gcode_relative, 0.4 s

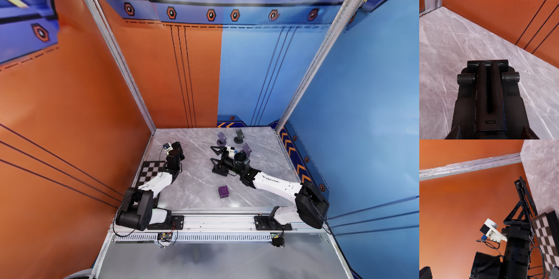R 306 40 256, 60 79 -11, -19 1 -98, 93. L 397 288 146, 90 19 -40, 34 -87 35, 48. Camera -114 55 885, 64 0 -76, 0 -100 0

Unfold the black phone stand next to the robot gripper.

T1 G91 G1 X-5.2 Y8.3 Z0.2 A-1.1 B-0.7 C-0.8 S93.1
T2 G91 G1 X-47.4 Y-81.8 Z57.3 A-31.3 B-6.6 C0.5 S32.0
